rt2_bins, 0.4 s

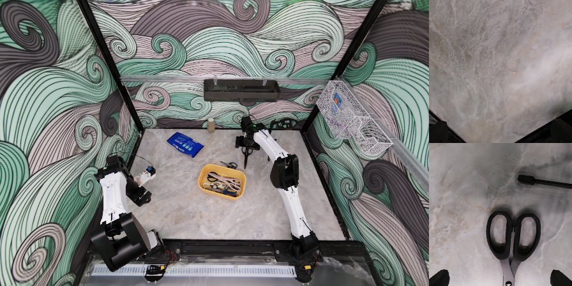R 538 -129 70, 34 -3 -94, -13 -99 -1, 88. L 202 390 138, 14 -10 -99, -60 -80 -1, 88. Camera -124 65 893, 64 0 -77, 1 -100 1

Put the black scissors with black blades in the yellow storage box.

0 131 126 126 128 128 124 0 128 128 128 128 128 128 1
